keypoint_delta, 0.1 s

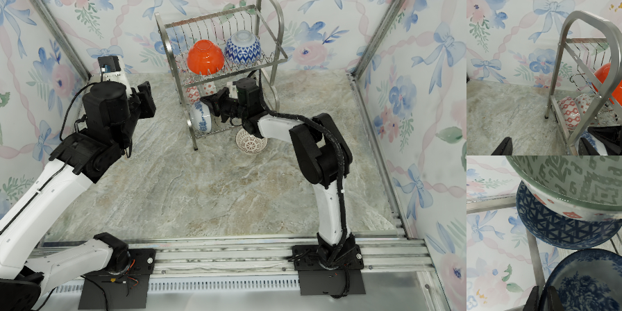R -93 684 585, -86 24 45, 17 97 -19, 8. L -234 488 458, -3 27 96, 99 -12 7, 53. Camera 836, 1 88 48, 100 -1 0

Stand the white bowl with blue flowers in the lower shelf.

R504501495506515503504499506 L500500500504499500495500500
